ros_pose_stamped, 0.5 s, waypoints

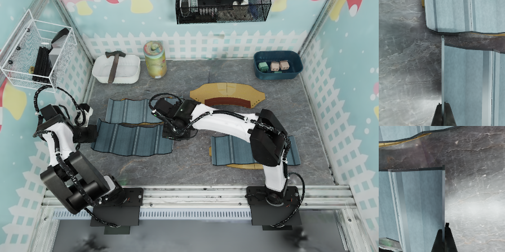R 221 81 114, 20 23 -95, -5 -97 -24, 1. L 230 403 112, 41 -14 -90, -5 -99 13, 1. Camera -169 4 902, 48 1 -88, -1 -100 -2
right_pose: {position: {x: 0.2207, y: 0.0813, z: 0.1138}, orientation: {x: -0.987, y: 0.037, z: -0.097, w: 0.120}}
right_gripper: {position: 0.0009}
left_pose: {position: {x: 0.2303, y: 0.4026, z: 0.1117}, orientation: {x: 0.974, y: -0.010, z: 0.213, w: 0.070}}
left_gripper: {position: 0.0007}

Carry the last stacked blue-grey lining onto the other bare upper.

right_pose: {position: {x: 0.3275, y: -0.0887, z: 0.1381}, orientation: {x: -0.988, y: 0.032, z: -0.097, w: 0.115}}
right_gripper: {position: 0.0000}
left_pose: {position: {x: 0.3407, y: 0.2327, z: 0.1374}, orientation: {x: 0.974, y: -0.008, z: 0.214, w: 0.073}}
left_gripper: {position: 0.0000}
